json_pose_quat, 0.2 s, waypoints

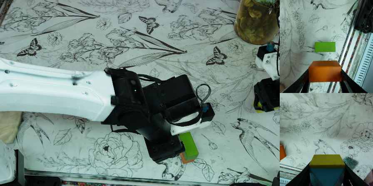R 221 -284 114, 19 6 -98, 31 -95 0, 59. L 108 -46 101, 12 -38 -92, -95 -32 1, 59. Camera -158 12 701, 55 3 -83, 6 -100 1
{"right": {"position": [0.221, -0.284, 0.114], "rotation": [0.013, -0.983, -0.154, -0.097], "gripper": 0.059}, "left": {"position": [0.108, -0.046, 0.101], "rotation": [0.120, 0.797, -0.569, 0.163], "gripper": 0.059}}

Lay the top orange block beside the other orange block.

{"right": {"position": [0.220, -0.283, 0.114], "rotation": [0.013, -0.983, -0.156, -0.097], "gripper": 0.019}, "left": {"position": [0.100, -0.025, 0.076], "rotation": [0.118, 0.796, -0.571, 0.161], "gripper": 0.019}}
